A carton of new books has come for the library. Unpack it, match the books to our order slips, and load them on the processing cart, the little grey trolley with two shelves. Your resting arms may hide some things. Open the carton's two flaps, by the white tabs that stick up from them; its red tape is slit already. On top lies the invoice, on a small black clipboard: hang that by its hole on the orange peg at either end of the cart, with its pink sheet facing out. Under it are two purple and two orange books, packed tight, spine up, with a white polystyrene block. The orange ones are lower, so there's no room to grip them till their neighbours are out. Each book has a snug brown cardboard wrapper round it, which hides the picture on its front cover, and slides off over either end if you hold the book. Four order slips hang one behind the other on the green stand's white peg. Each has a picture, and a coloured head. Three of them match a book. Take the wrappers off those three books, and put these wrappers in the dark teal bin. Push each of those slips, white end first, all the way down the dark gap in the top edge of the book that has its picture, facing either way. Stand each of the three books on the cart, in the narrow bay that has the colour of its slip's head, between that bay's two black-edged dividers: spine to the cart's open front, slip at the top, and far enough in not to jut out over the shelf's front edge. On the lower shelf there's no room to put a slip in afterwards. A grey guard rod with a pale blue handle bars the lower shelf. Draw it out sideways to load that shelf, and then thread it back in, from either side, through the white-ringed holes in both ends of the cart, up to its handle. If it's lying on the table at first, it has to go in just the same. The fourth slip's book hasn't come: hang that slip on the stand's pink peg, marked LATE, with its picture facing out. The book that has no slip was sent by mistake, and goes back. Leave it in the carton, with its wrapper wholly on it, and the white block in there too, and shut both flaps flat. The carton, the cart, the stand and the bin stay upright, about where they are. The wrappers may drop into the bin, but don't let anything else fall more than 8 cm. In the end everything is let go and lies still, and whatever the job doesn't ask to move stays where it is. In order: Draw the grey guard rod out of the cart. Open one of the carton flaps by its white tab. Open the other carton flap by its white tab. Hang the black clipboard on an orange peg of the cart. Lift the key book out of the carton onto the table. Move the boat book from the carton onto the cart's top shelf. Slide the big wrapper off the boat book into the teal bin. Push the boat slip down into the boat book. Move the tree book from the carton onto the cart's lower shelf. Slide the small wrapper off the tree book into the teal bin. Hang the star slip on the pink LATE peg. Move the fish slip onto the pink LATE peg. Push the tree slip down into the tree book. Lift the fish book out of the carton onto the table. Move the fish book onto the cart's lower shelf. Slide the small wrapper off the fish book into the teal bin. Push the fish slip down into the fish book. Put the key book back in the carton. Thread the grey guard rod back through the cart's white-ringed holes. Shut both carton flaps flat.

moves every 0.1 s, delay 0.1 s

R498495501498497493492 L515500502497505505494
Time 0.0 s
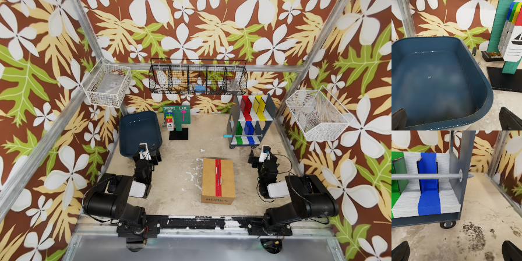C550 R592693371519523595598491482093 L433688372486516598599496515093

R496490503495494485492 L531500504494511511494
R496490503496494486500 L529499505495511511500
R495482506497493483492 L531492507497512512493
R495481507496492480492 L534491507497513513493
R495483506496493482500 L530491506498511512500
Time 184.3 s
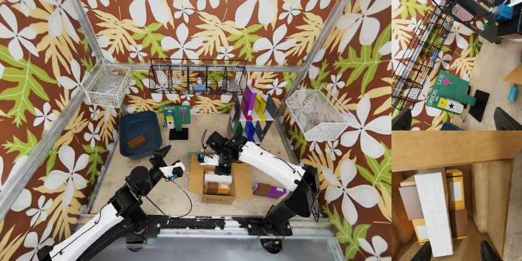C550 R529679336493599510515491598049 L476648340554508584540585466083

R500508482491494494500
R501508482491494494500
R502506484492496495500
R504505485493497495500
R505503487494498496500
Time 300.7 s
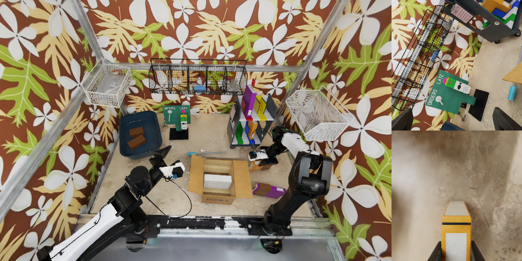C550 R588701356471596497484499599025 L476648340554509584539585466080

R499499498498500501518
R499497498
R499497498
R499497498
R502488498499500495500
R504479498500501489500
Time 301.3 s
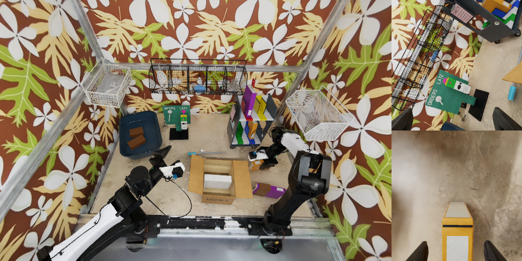C550 R588702356470595495484500599056 L476648340554509584539585466080

R506475500502501481500
R508473500504502475500
R508472500506503474500
R508472502508503474500
R510478502505526480500
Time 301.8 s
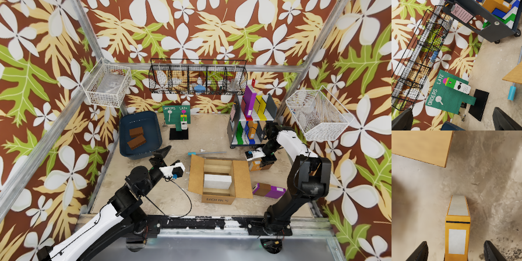C550 R587696356487599495481502598056 L476648340554509584539585466080

R510484502504549487500
R511488502504568492500
R509490502505576494500
R508490503505580495500
R507490503506582496500
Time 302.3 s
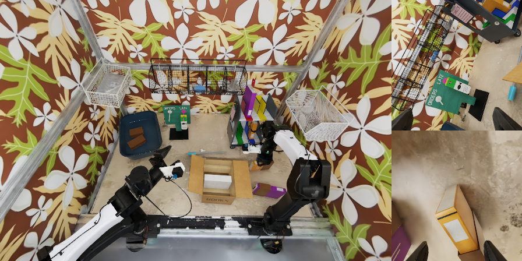C550 R587693355500600497539503592056 L476648340554509584539585466080

R506490503506583496500
R505490504506584496500
R505490504506584497500
R506490505507584496500
R506490506507584496500
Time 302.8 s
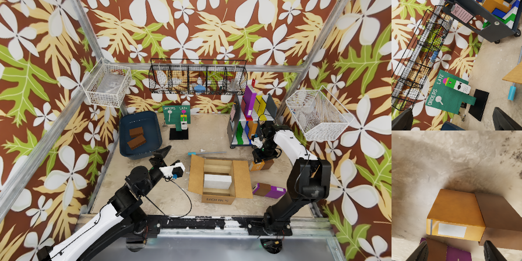C550 R588693355501600496595500530056 L476648340554509584539585466080

R505490506507584496500
R505490506507584496500
R505490507508585496500
R505490507508585497500
R505490507508584497500
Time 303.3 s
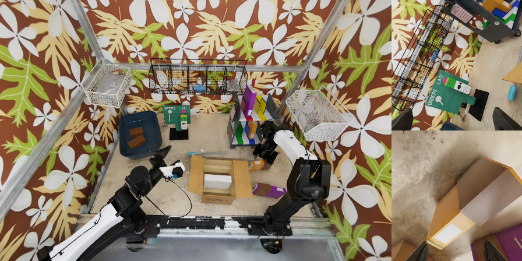C550 R588693354501600495578496437056 L476648340554509584539585466080

R505490507507562497500
R504490507507539497500
R505490507507521497500
R505490507506511497500
R505490507506507497500
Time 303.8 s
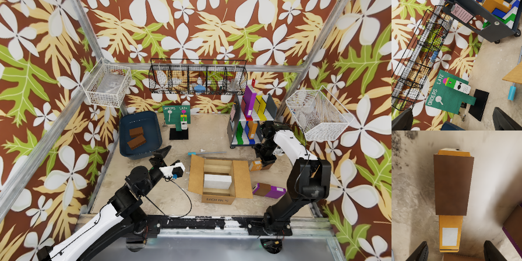C550 R587693354500600495522495403056 L476648340554509584539585466080

R505490507506504497500
R505490507506503497500
R505492507505501497500
R504496506504500497500
R503500503
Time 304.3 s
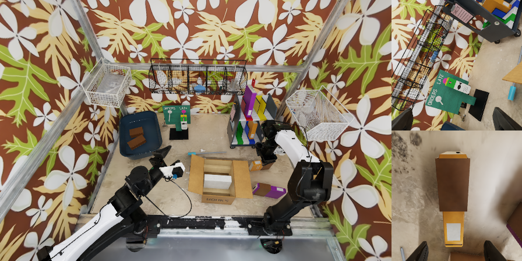C550 R588691356502600500515499401056 L476648340554509584539585466080

R502501502
hold
hold
R500502498
R500502498
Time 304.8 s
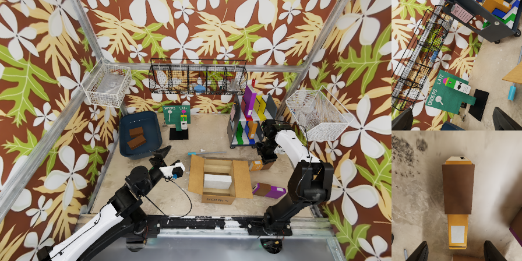C550 R589690357503600501515501401056 L476648340554509584539585466080

R499502498
R499502498
R499502498
R500502498
R500501498
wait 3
R500506501
R500512501
R500516502500501501500
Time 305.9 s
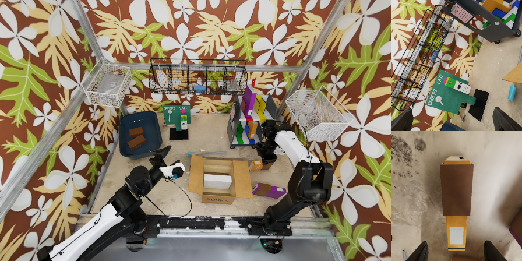C550 R589691356503600501516500401056 L476648340554509584539585466080

R500517503
R500513504
R500513504
R500512504
R500513503
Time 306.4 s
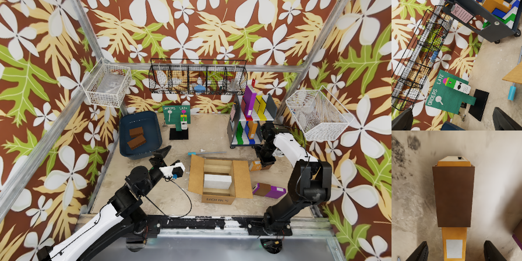C550 R589696356503600501516501401056 L476648340554509584539585466080

R500513503
R500514502499501501500
R500514502
R500514501
R500511501
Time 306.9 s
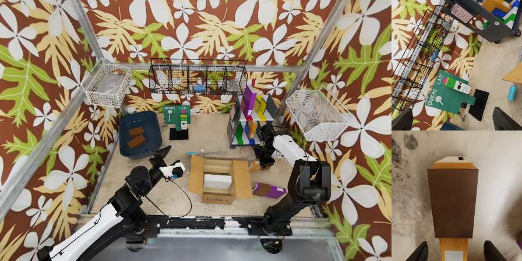C550 R589699356503600502516501401056 L476648340554509584539585466080

R500509501
R500507502
R500507501497501501500
R500507501497501501500
R500506501
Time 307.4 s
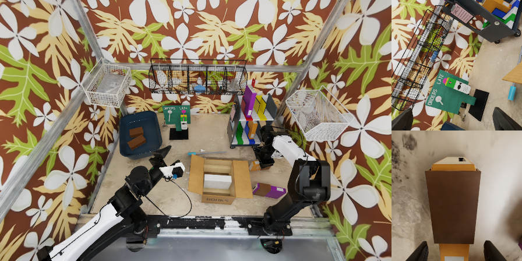C550 R589701356503600502515501401056 L476648340554509584539585466080

R499503501
R499500502
R499499502
R499499502
R500499502
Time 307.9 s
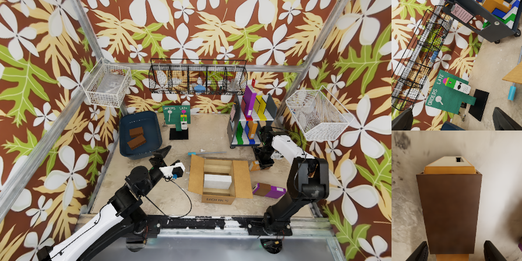C550 R589702355503600500515499401056 L476648340554509584539585466080

R500499502
R500499502
hold
hold
hold
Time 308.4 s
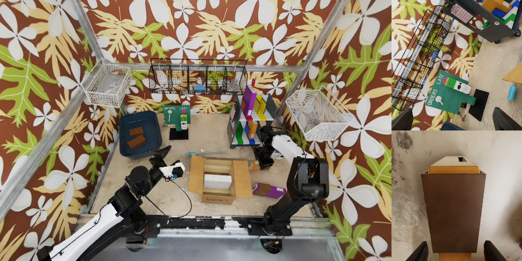C550 R589702356503600500515500401056 L476648340554509584539585466080

hold
R500500500500500500460 L512501490499506500500
R500500500500500500460 L524502480499512501500
R500500500500500500462 L528502476498514501500
R500500500500500500476 L531501481499514501500
R500500500500500500476 L533499487500514500500
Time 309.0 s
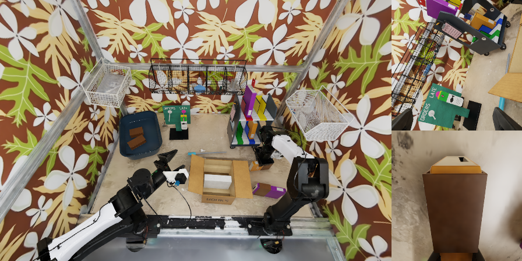C550 R589702356503600500515500401025 L484648334564509576534585460080

R500500500500500500476 L533496491501513499500
L522491494502509497500
L511486496503505496500
L505485497503503496500
L503487498503502497500
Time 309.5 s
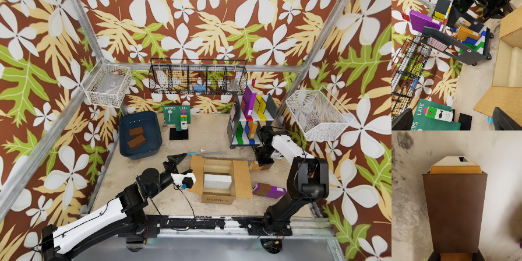C550 R589702356503600500515500401025 L492651332572513569527585455080

R500491498499500500490 L503488498503502497500
R500482496 L502488498503502497500
R500474496498499500490 L502489498502502497500
R500470494 L501492498
R500470491498490502490 L501495499
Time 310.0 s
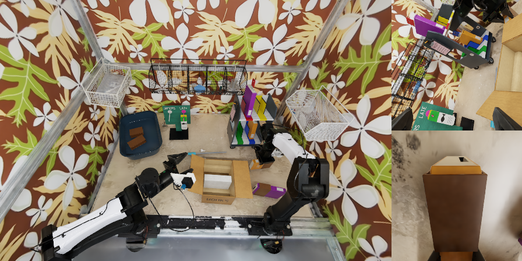C550 R589699357502600500515500401025 L493649331573511568529585456080

R501473487498482503490
R500473484499475504490
R499470485500471504490
R497466487502469504490
R496465488504469505490
